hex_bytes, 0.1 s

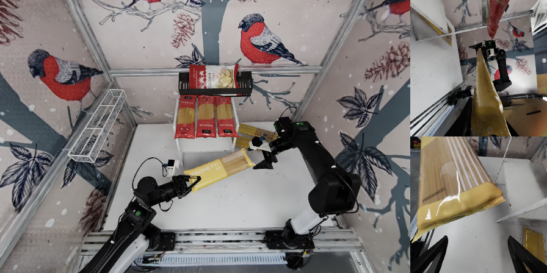R 208 654 409, -74 67 -6, -8 0 100, 94. L -38 608 283, 92 4 39, 10 -99 -14, 26. Camera 900, -1 77 64, 100 1 0

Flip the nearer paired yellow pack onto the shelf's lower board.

78A8897F07EF7F481F00082683B78D7CC88E817FFF
